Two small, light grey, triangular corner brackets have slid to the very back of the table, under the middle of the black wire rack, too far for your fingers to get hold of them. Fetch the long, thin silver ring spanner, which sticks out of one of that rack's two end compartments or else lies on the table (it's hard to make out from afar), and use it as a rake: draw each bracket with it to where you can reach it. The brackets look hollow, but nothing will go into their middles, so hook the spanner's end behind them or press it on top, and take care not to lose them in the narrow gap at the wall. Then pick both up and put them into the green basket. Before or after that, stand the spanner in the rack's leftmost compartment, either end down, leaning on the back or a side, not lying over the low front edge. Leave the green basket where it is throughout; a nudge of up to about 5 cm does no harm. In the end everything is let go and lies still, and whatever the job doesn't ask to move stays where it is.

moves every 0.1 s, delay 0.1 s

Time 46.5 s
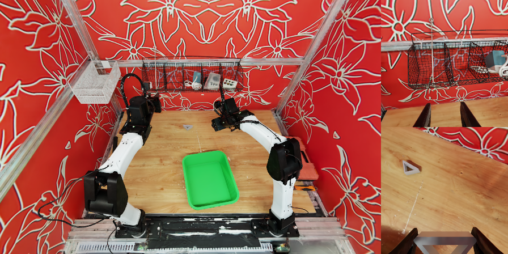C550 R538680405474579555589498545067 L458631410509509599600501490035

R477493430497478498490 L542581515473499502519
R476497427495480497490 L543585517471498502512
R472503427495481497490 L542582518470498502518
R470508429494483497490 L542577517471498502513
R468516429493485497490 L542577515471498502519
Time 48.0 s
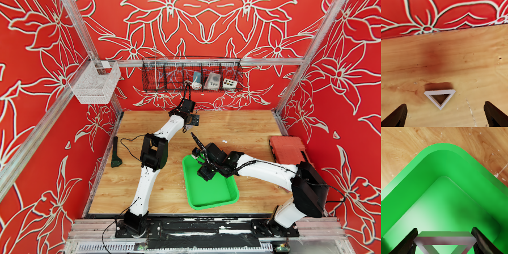C550 R514698345460587530560500580067 L497698431509577563599500487092

R492541506 L500520496494499501500
R493538506 L501519497495499501500
R494537505 L501518498495499501500
R496529503 L501517498496499500500
R497521502 L501513498
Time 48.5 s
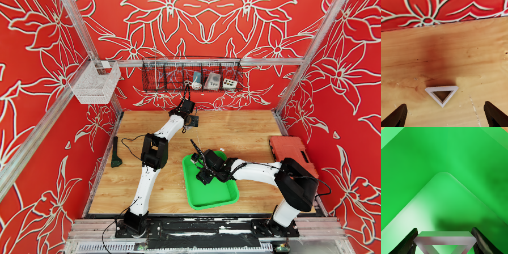C550 R513711346459586531561500580067 L496701430508580559599500487092

R497514502 L501506499
R498513501 L501502500
R500515500
R501514499498500498490
R501509499
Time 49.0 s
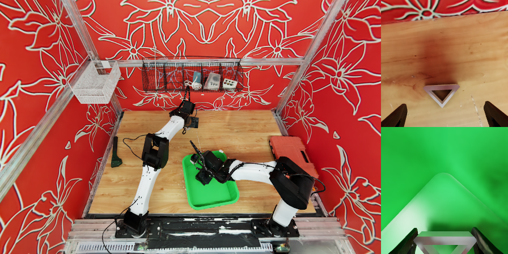C550 R512713347459586531561500579067 L496704429507581558599500488092

R501504499
hold
hold
hold
hold
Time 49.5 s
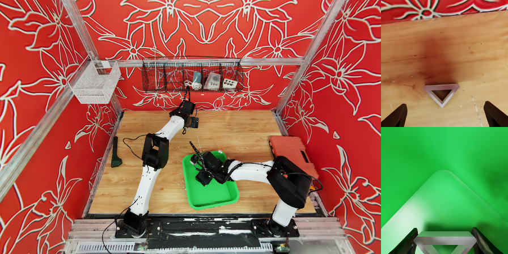C550 R512715346459586531561500579067 L496704429507581558599500488092

hold
R500500500499500500515
R500500500500500500515
R500500500500500500513
hold
hold
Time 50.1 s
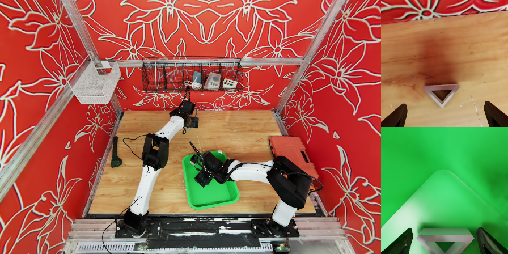C550 R512715346459586531561500579081 L496704429507581558599500488092

hold
R499479501501500502500 L499507503
R498457502503500504500 L499515507500499500500
R500433501503500504500 L498523510500498500500
R499411502504500504500 L497527512
R502404501503501503500 L496523511
R510412496 L496517512
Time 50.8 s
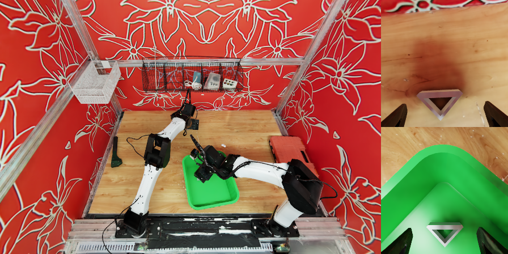C550 R511697348455583534561500579081 L496712431507582556599500488092

R529434496500504497500 L496510513502497499500
R545451498500507496500 L496508514503498499500
R565468505503512496500 L495505510
R576474515507516498500 L494503506
R581481520510517499505 L494500504
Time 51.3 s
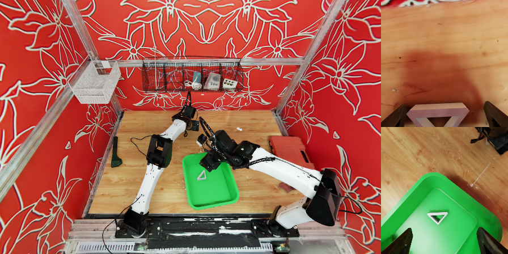C550 R521674350457581540567499574081 L497717434507582557599500489092

R582487520511517498505 L494500503
R579487522512516499505 L495500503
R576485524514515499500 L494500502
R573483526515515500500 L495501502
R570483527515514500500 L496501501
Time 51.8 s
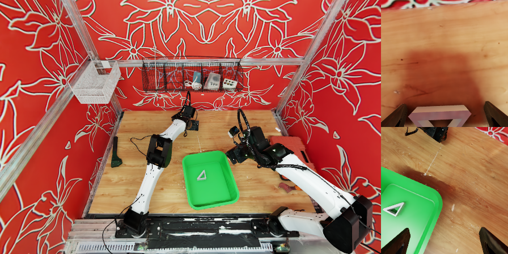C550 R555672360472576559585491552087 L496717435507581558599499489092

R568487528513512500500 L498501500
R565492529512511500500
R551490524511508500505
R538488519511504500505
R518487513509500500500
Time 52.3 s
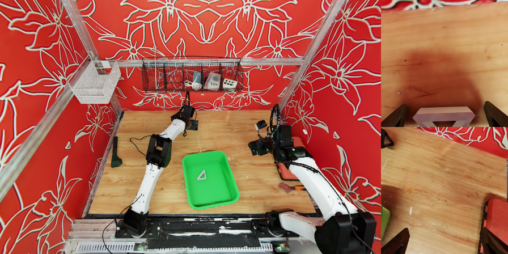C550 R584671370489569572595486528091 L495717436507581558599499490092

R505490508506497500500
R498493504504496500500
R498494503503497500500
R499494502503498500500
R500494502503498500500
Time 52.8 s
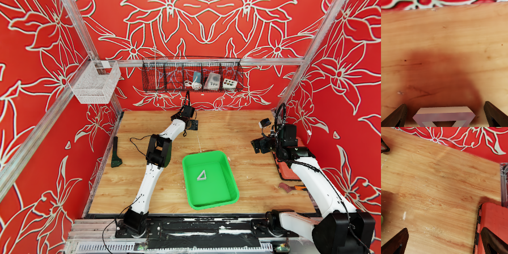C550 R587669372488566574595486528092 L495717436507581558599499490092

R500494501503499500500
R500496501
R499497500
R499497499
R500498498
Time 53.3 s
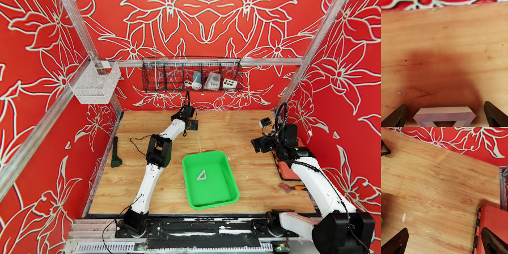C550 R587668373488564576595485528092 L495717436506581558599500490092

R500498498
hold
hold
hold
hold
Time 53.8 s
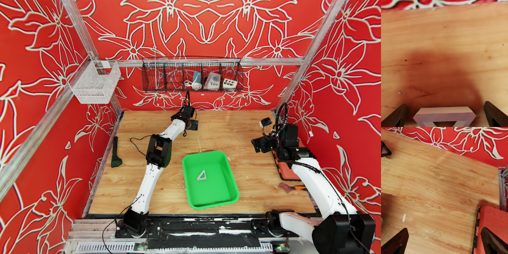C550 R587668373488563576595485528092 L495717436506581558599500490092

hold
L500500499499500500460
L500500499499500500460
L500500500500500500477
L500500500500500500485
L500500500500500500485
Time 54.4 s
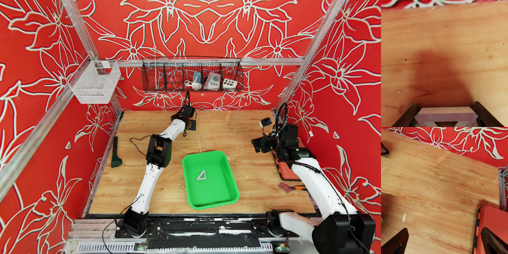C550 R587668373488563576595485528092 L495717435506581558600500490067

L500500500500500500485
L501473497502500499490
L501446493505500498490
L500429486504500498490
L498412481505499498490
L500421482504500499490
L501443481501500500490
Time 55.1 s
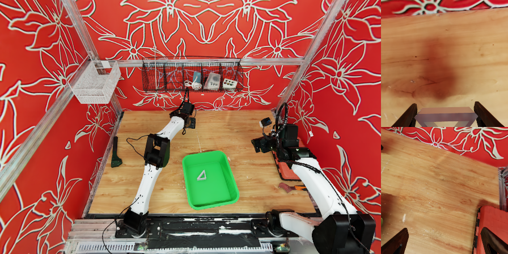C550 R587668373488563576595485528092 L494706432506582557600500491067

L501468486
L500482490
L499482495
L500479499503500499490
L501478500504500499490
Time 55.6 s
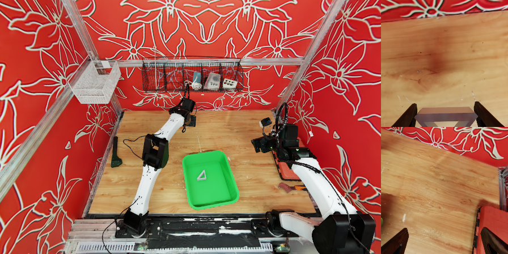C550 R587668373488564576595485528092 L494701428505584555600501491067

L501477501505500499490
L501477501505500499490
L502478501504500498490
L502483501504500498490
L502491501
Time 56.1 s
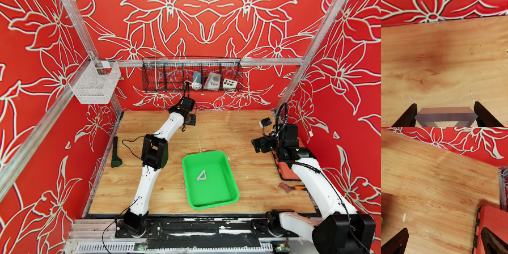C550 R587668373488564576595485528092 L494696428505582557600500491067

hold
L500506500
L500508499
L500506499
L500503500
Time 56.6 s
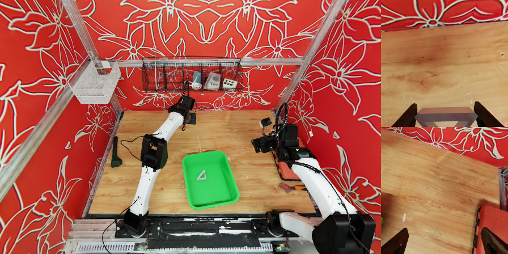C550 R587668373488564576595485528092 L495694428506581558600500491067

hold
L500502500
hold
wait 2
L503484487501507500490
L507468474503514500490
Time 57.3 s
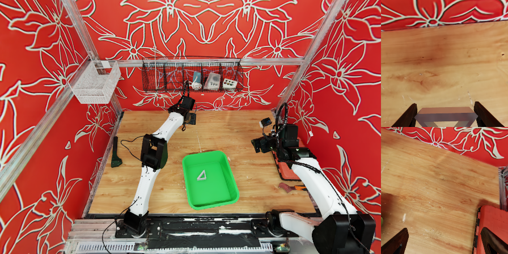C550 R587668373488564576595485528092 L494695428506581558600500491067

L513461452503527501490
L522453440505538501490
L528457431505545501490
L531466428503549502490
L532478425501550503490
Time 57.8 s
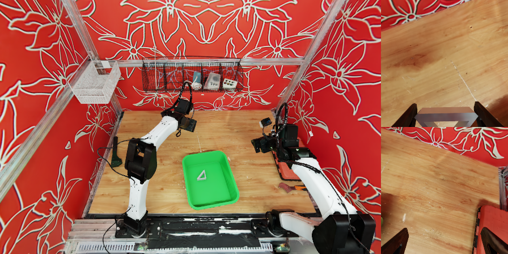C550 R587668373488564576595485528092 L497683405522582553591502459067

L532485422499549504490
L532493417498546505490
L533497415497542504490
L535502415497536503490
L536506417496531502490
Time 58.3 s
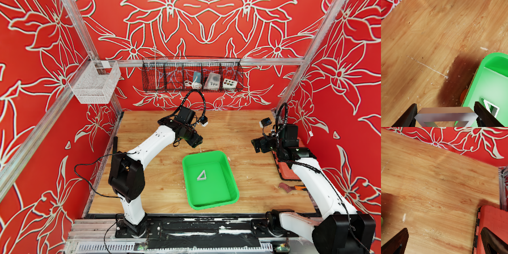C550 R587668373488564576595485528092 L509676375543583536557506418067

L537509419496527502490
L537510421496524502490
L535521426494521503490
L533530431493519505490
L524536451494513504490
